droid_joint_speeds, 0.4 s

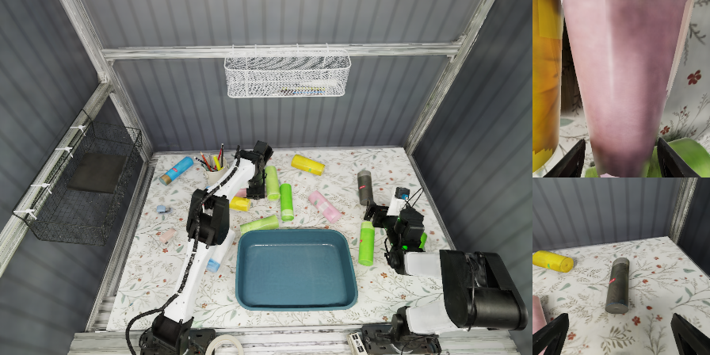R joints -5 84 18 50 0 4, 377 -336 129, 96 -9 -28, -11 -99 -7, 97. L joints -25 149 135 -61 -5 -114, 518 90 31, 26 -2 -97, 97 1 26, 65. Camera -123 50 893, 63 0 -78, -2 -100 -2

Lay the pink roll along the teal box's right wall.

[0.00, 0.00, 0.00, 0.00, 0.00, 0.00, 0.00, 0.00, 0.00, -0.01, 0.01, 0.00, 0.00, 0.35]
